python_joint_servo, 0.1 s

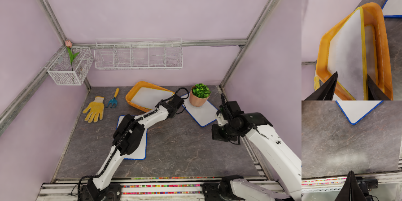R joints 7 68 62 -72 1 15, 220 -279 172, 20 2 -98, -14 -99 -5, 0. L joints -46 137 115 -36 -40 5, 473 -25 93, 73 17 -66, -38 -70 -60, 58. Camera -45 56 793, 63 -1 -77, -1 -100 0
right.servo_j([0.120, 1.190, 1.083, -1.263, 0.012, 0.257])
right.gripper.move(0.000)
left.servo_j([-0.810, 2.396, 2.001, -0.629, -0.705, 0.095])
left.gripper.move(0.058)

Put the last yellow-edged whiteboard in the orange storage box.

left.servo_j([-0.788, 2.350, 1.950, -0.626, -0.495, 0.039])
